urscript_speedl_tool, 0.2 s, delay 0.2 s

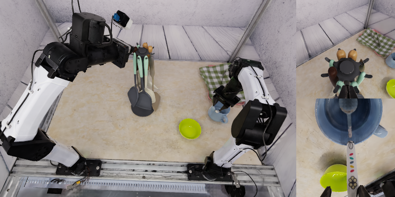R 351 668 405, -11 99 -9, 62 0 -78, 30. L -55 373 458, 58 43 69, 77 0 -64, 0. Camera 825, 1 83 56, 100 -2 0

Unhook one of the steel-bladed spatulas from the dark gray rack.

speedl(in_tool([-0.066, -0.118, -0.029, 0.90, 0.51, -0.84]), a=5) # right
rq_move(169) # right
speedl(in_tool([0.000, 0.000, 0.000, 0.00, 0.00, 0.00]), a=5) # left
rq_move(255) # left
